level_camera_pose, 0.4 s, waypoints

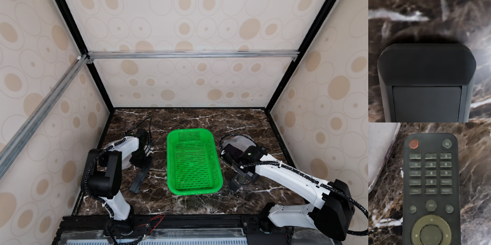R 305 728 341, 42 82 38, 65 1 -76, 73. L -210 844 397, 1 100 -4, 94 -2 -33, 6. Camera 881, 1 76 65, 100 -1 0
R576682335542582538565501424073 L447711349501600496594498467006

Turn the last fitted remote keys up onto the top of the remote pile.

R576682335543582538566501425073 L446705349500600502594501466066
